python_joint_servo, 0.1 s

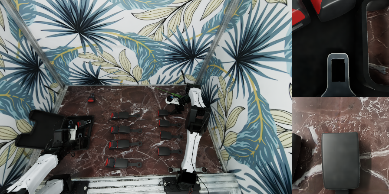R joints -14 141 127 -85 -38 -108, 456 -305 72, 0 63 -78, 100 1 0, 80. L joints 3 58 20 -17 1 1, 249 312 39, 56 0 -83, 2 -100 1, 62. Camera -74 -72 894, 61 -6 -79, -4 -100 4
right.servo_j([-0.240, 2.464, 2.213, -1.491, -0.659, -1.893])
right.gripper.move(0.080)
left.servo_j([0.060, 1.019, 0.349, -0.289, 0.023, 0.016])
left.gripper.move(0.062)

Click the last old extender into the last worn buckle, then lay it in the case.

right.gripper.move(0.081)
left.servo_j([0.059, 0.964, 0.432, -0.446, 0.025, 0.014])
left.gripper.move(0.061)
